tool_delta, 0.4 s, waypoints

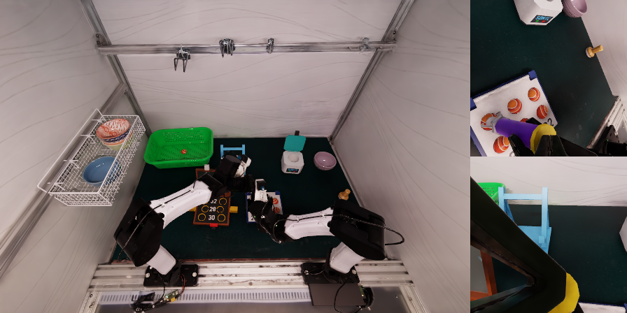R 85 729 428, -11 24 96, 99 2 11, 21. L 77 684 428, 74 59 32, 67 -63 -40, 0. Camera 874, -1 76 65, 100 1 0

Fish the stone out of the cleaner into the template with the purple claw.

R495500501500498498479 L502502502499502501500
